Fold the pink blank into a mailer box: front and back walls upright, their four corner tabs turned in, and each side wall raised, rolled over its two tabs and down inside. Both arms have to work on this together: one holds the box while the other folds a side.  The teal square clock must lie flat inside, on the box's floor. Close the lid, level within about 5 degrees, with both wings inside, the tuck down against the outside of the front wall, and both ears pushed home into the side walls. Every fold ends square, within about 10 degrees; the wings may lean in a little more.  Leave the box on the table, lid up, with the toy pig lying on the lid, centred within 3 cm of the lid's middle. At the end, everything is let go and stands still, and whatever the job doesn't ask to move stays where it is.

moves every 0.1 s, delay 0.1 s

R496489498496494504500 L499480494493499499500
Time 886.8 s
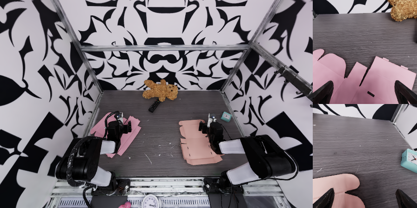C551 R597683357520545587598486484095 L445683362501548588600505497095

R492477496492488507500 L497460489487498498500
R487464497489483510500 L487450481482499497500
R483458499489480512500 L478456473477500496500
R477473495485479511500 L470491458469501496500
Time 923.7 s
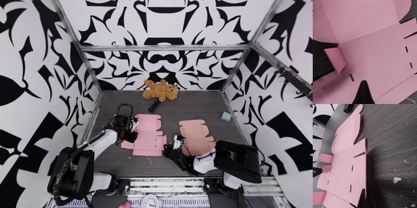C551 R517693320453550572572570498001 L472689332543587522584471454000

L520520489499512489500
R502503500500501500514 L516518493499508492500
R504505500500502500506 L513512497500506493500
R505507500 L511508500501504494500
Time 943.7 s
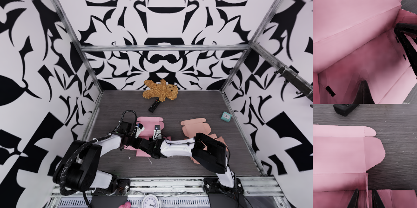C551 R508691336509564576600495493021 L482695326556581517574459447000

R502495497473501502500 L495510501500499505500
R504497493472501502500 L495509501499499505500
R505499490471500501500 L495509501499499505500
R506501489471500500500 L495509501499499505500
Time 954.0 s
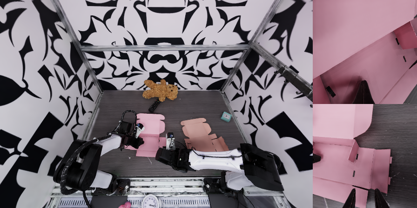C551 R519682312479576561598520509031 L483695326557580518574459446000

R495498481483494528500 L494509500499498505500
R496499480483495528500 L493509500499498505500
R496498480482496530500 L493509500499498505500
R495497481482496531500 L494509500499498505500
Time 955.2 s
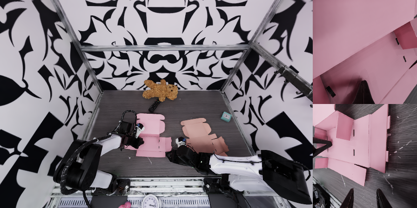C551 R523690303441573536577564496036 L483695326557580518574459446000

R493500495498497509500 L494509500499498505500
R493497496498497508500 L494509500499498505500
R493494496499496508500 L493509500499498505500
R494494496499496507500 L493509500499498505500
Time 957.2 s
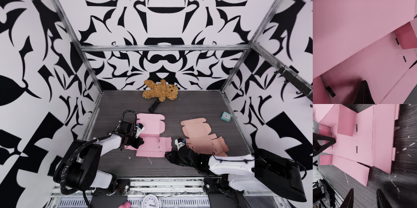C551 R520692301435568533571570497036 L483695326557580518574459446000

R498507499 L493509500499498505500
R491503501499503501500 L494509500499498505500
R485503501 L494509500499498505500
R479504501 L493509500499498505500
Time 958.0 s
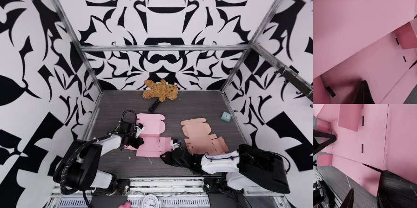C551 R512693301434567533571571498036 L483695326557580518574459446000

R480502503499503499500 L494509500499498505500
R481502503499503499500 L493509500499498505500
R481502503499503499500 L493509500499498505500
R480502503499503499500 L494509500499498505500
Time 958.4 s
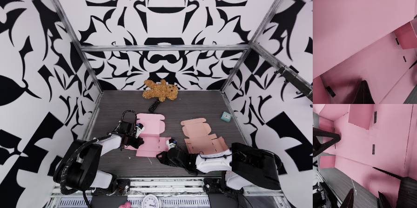C551 R507693302434567533570571498036 L483695326557580518574459446000

R481502503499503498500 L494509500499498505500
R485498507499503498500 L494509500499498505500
R488492510499503499500 L494509499499499505500
R490487513 L494510498498499505500
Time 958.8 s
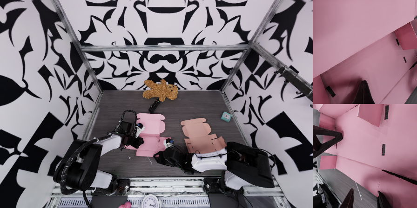C551 R503693302435569532572569497036 L483695327557580518574459446000

R490483514 L494509498498499505500
R491481517500502502500 L494509498498499505500
R491480518502502503500 L494509497498499505500
R490479518503502503500 L494509496497499505500
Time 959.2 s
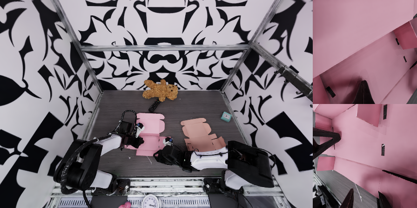C551 R503693304437571531574567495036 L483695328557580519574460446000

R490479517503502504500 L494509495497499505500
R490481515503502504500 L494509494496499505500
R490482514503502504500 L494509494496499504500
R490483511503501504500 L495509493496499504500
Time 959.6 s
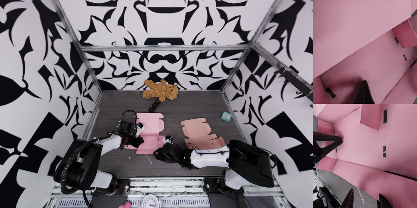C551 R503692306437572531574567494036 L483695328556580520575461446000

R490483511503501504500 L495509493496499504500
R490483511503501504500 L494509493496499504500
R490483511503502504500 L495509493496499504500
R490484509503502504500 L495510492496499504500
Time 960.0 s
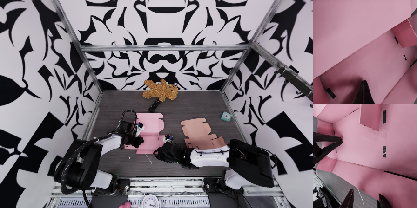C551 R504691307438572531574566494036 L483695329556580521575462446000

R490485506504501505500 L495510491495499504500
R490485506504501505500 L495510491495500504500
R490486505503500505500 L495510490495500504500
R490487504503500505500 L495510490495500504500
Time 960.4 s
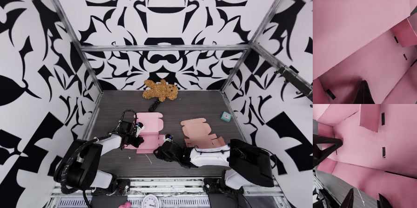C551 R504691307439573532575566493036 L483695329556580522575462446000

R491487503503500505500 L495510490495500504500
R491488503502500505500 L495510490494500504500
R492489503502500505500 L495510489494500504500
R492491503502500505500 L495510489494500504500
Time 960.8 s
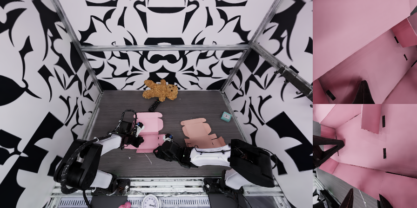C551 R503690308439572533574567494037 L483695330556580522575463446000

R493493501501499504500 L495510488494500504500
R494494501501499504500 L495510488494500504500
R494494501501499504500 L495510488494500503500
R494494500501499503500 L495510488494500503500
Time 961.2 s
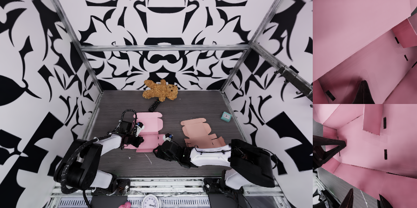C551 R503689309438571534574567494037 L482695330556580522575463446000

R495495500501499503500 L495510488494500503500
R497497500 L495511487493500504500
R498498500 L495511486493500504500
L495511486493500503500
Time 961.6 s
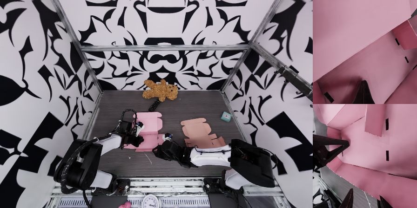C551 R502688309436569534572569495037 L482695330556580523575463445000

L495511485493500503500
L495511485492500503500
R502503498 L496511485492500503500
R517524492495500490500 L497509486493501503500
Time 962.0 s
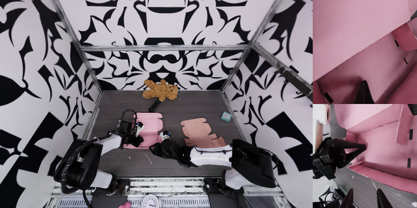C551 R494677312426556538561580501037 L482695330555580523576464446000

R526544488492500483500 L497509486493501502500
R527547487491500482500 L497509486493501502500
R526545487491500483500 L497509486493501502500
R524540489492500484500 L497509486493501502500
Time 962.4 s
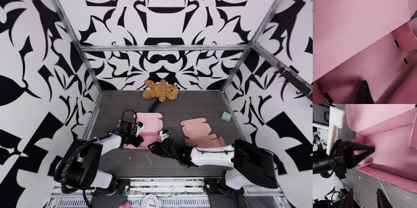C551 R496680311428559538563578500037 L482695330555580523576464446000

R519531492494501487500 L497509486493501502500
R513521494495501491500 L497509486493501502500
R509513496497500494500 L497509486493501502500
R506509497497500496500 L497509486493501502500
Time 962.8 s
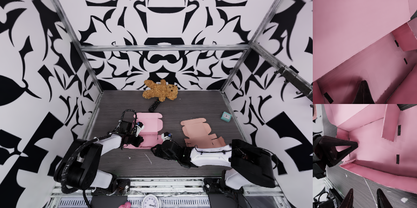C551 R500686310433566535569572497037 L482695330555580523576464446000

R504505498498500498500 L497509486493501502500
R501502499 L497509486493501502500
L497509486493501502500
L497509486493501502500
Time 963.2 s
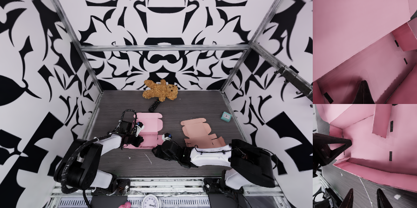C551 R501688309435569533572570496037 L482695330555580523576464446000

L497509486493501502500
R508501499502495495495 L497509486493501502500
R517504498504489490495 L497509486493501502500
R525506498506483485494 L497509486493501502500
R529504498508480484494 L497509486493501502500
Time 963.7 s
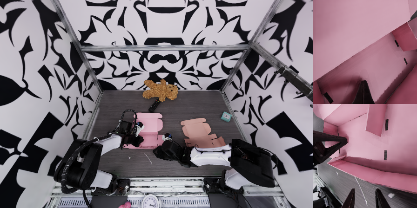C551 R504690308438572530576565499032 L482695330555580523576464446000

R527500501506485481494 L497509486493501502500
R525501503504492478494 L497509486493501502500
R518499510503496482494 L497509486493501502500
R510494519503499488494 L497509486493501502500
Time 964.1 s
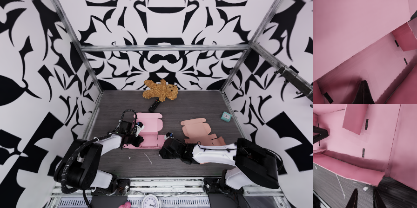C551 R512692308451583525587549510022 L482695330555580523576464446000

R506496525503500493494 L497509486493501502500
R503498527503499495494 L497509486493501502500
R495497525503498497494 L497509486493501502500
R489494521503498499494 L497509486493501502500
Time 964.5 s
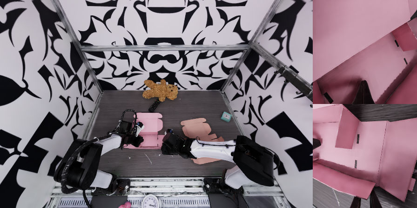C551 R514693314456586526590543509014 L482695330555580523576464446000

R486492517502497500495 L497509486493501502500
R489492511502498500495 L497509486493501502500
R490493509502498500495 L497509486493501502500
R490494507 L497509486493501502500
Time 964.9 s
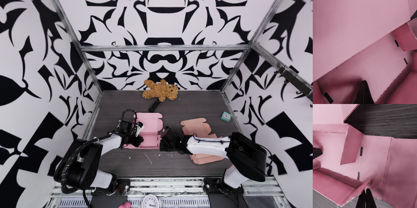C551 R512693319457586527590542509002 L482695330555580523576464446000

R488494508 L497509486493501502500
R487493508 L497509486493501502500
R486492508 L497509486493501502500
R489492507 L497509486493501502500
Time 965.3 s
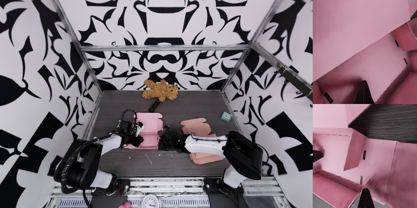C551 R510693320457586526590542509000 L482695330555580523576464446000

R492493505 L497509486493501502500
R494493504 L497509486493501502500
R495493504 L497509486493501502500
R495493504 L497509486493501502500
R494493504 L497509486493501502500
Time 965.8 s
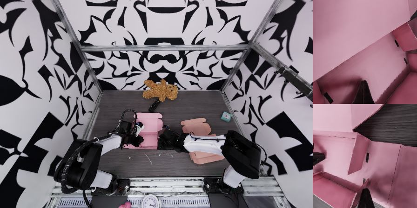C551 R509693321457586526590542510000 L482695330555580523576464446000

R495494503 L497509486493501502500
R497496502 L497509486493501502500
L497509486493501502500
L497509486493501502500
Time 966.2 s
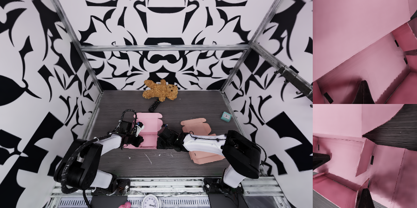C551 R508691322456586527590543511000 L482695330555580523576464446000

L497509486493501502500
L497509486493501502500
L497509486493501502500
L497509486493501502500
R511497501500501501506 L497509486493501502500
R523494502500502503506 L497509486493501502500
R532491502499504509509 L497509486493501502500
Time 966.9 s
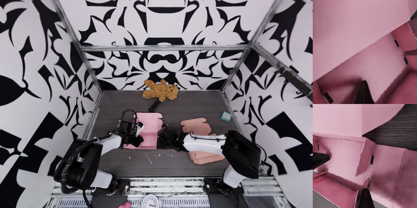C551 R509691322457586527590542511001 L482695330555580523576464446000

R537486503499507515508 L497509486493501502500
R531482504501509521512 L497509486493501502500
R522481504501508522508 L497509486493501502500
R512483504501507519505 L497509486493501502500
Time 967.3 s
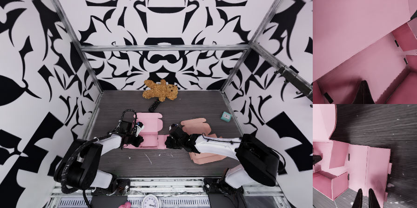C551 R523690322450581530585552502016 L482695330555580523576464446000

R508485505501505517518 L497509486493501502500
R507488505501503515518 L497509486493501502500
R509491504501502513510 L497509486493501502500
R508491503501502511500 L497509486493501502500
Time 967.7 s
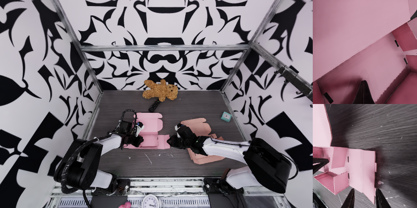C551 R527689324443576532579561497034 L482695330555580523576464446000

R505490502502501510500 L497509486493501502500
R505490501502500510500 L497509486493501502500
R506491501502500509500 L497509486493501502500
R507492501502500509500 L497509486493501502500
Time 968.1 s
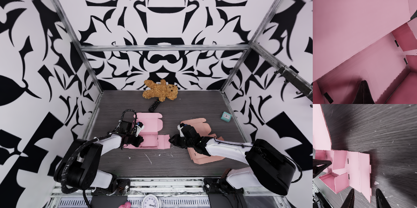C551 R529688325440573533576565496034 L482695330555580523576464446000

R504492500502500508500 L497509486493501502500
R501493499502499506500 L497509486493501502500
R499493498502499505500 L497509486493501502500
R499493498502499504500 L497509486493501502500
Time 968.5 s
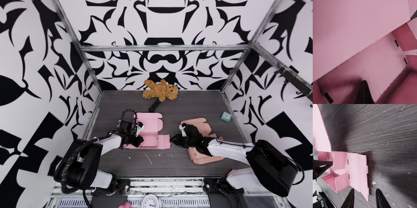C551 R530688325437571533574568495034 L482695330555580523576464446000

R500494499502499504500 L497509486493501502500
R500494499502499504500 L497509486493501502500
R500495499502500503500 L497509486493501502500
R499496499 L497509486493501502500
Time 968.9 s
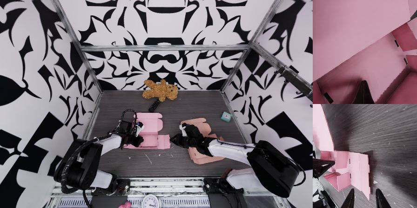C551 R530687325436569533572569496034 L482695330555580523576464446000

R499498500 L497509486493501502500
L497509486493501502500
L497509486493501502500
R500502499 L497509486493501502500
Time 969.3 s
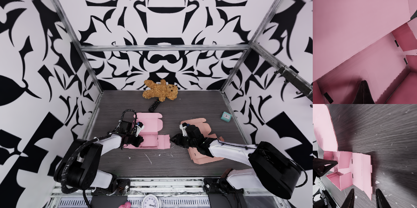C551 R530686326435567535571570497034 L482695330555580523576464446000

R501502499 L497509486493501502500
L497509486493501502500
R499514500500500500500 L497509486493501502500
R496526500 L497509486493501502500
R487526500 L497509486493501502500
R479517502 L497509486493501502500
